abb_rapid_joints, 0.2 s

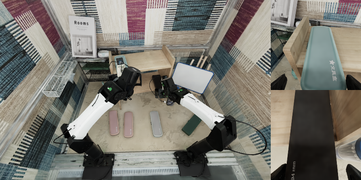R joints 30 87 77 -37 16 17, 393 -149 234, 70 6 -71, 9 -100 0, 92. L joints -49 91 115 -56 -58 -29, 352 125 459, 93 21 -30, 22 -97 1, 92. Camera -129 48 897, 64 0 -77, -2 -100 -2
T_ROB_R: MoveAbsJ [29.6,86.5,77.3,-37.4,16.4,16.7], vmax, fine, tool0;
T_ROB_R: g_MoveTo 91.9;
T_ROB_L: MoveAbsJ [-48.7,90.8,115.4,-56.1,-58.1,-28.5], vmax, fine, tool0;
T_ROB_L: g_MoveTo 91.8;

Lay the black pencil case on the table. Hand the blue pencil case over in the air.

T_ROB_R: MoveAbsJ [28.7,89.1,78.9,-36.3,15.1,15.5], vmax, fine, tool0;
T_ROB_R: g_MoveTo 92.4;
T_ROB_L: MoveAbsJ [-46.8,91.8,113.7,-52.7,-54.8,-25.7], vmax, fine, tool0;
T_ROB_L: g_MoveTo 92.2;
